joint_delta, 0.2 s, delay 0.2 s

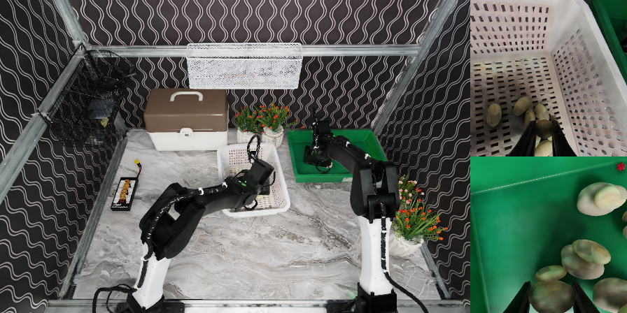R joints 7 134 106 -35 6 16, 553 -258 27, 45 -5 -89, -18 -98 -4, 42. L joints -44 118 78 -6 -17 -34, 421 -25 71, 68 -24 -69, -13 -97 21, 18. Camera -124 56 884, 63 0 -78, 0 -100 0

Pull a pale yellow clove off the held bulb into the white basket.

R501499508490501500514 L500496502497501498521
